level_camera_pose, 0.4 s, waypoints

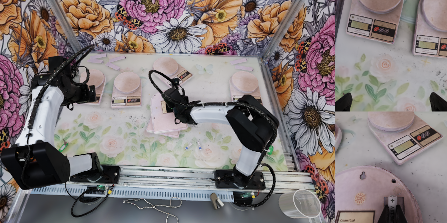R 32 754 518, -10 61 78, 99 -1 14, 9. L -356 648 448, -7 91 40, 99 0 17, 93. Camera 842, 0 86 51, 100 0 0
R508688380490561578599499514009 L411662362493591540599500517093

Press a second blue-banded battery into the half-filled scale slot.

R509690376488564576599500516000
